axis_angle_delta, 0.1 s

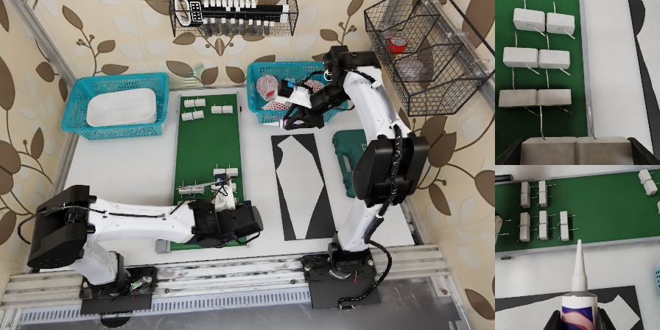R 337 -184 245, 6 67 -74, 99 -11 -1, 25. L 159 -21 99, 64 -18 -75, -3 -98 21, 76. Camera -161 -40 851, 52 -3 -85, -7 -100 0

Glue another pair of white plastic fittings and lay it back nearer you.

right gripper: 0.0
left position: -0.2 2.7 -4.2; rotation: 0.98 0.05 0.20 10.8; gripper: 6.0
